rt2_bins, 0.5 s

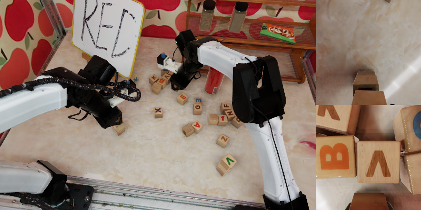R 454 -8 19, 15 30 -94, 89 -45 0, 30. L 231 173 96, 24 -24 -94, -70 -71 0, 29. Camera -118 -8 695, 57 7 -82, 12 -99 0

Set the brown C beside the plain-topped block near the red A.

0 130 129 159 133 121 128 207 128 128 128 128 128 128 207
